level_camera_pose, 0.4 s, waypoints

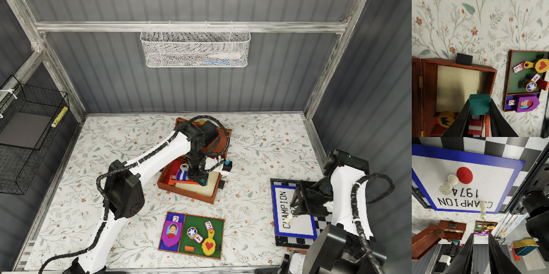R 280 726 301, -34 94 -1, 2 -1 -100, 26. L -11 781 436, 20 97 -14, -11 -12 -99, 31. Camera 882, 0 77 63, 100 0 0
R570681325466594499502499400026 L497695359520597486489488401031

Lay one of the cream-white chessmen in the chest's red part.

R570682325466594498501499400026 L500701361517598491475495403000
